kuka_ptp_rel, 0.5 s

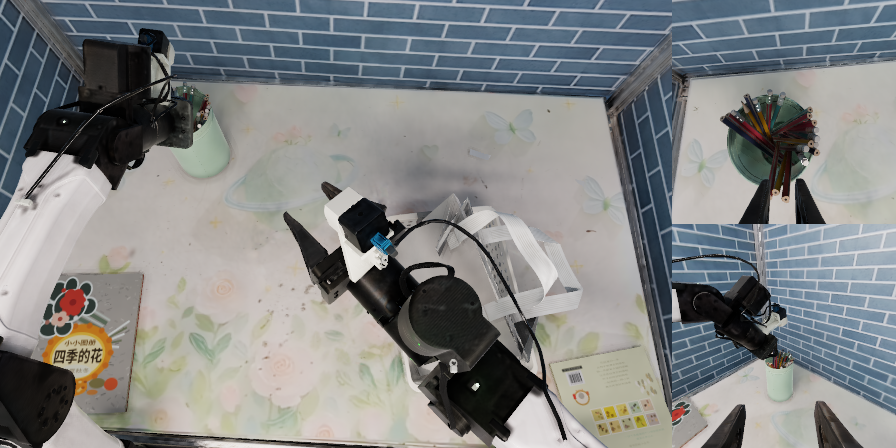R joints 48 80 60 19 3 0, 323 31 361, 72 69 -1, 69 -72 0, 49. L joints -5 112 105 -41 -6 0, 527 270 222, 66 5 -75, -3 -100 -8, 18. Camera 147 -1 796, 34 1 -94, 6 -100 1

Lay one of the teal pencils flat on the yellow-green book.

L: PTP_REL {A1 -6.74, A2 16.50, A3 22.99, A4 -8.00, A5 -14.71, A6 2.65}
L: GRIP(17.2)
